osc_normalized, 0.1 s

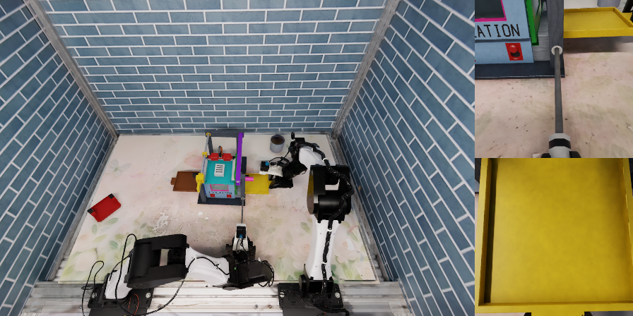R 404 -218 52, 2 56 -82, 100 -5 -1, 29. L 201 -88 35, 96 -5 -28, -5 -100 -1, 14. Camera -120 -86 875, 63 1 -78, 0 -100 -2

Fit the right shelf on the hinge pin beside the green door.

[0.000, 0.000, 0.000, 0.000, 0.000, 0.000, 1.00, 0.014, -0.001, 0.000, 0.000, 0.000, 0.000, 0.77]
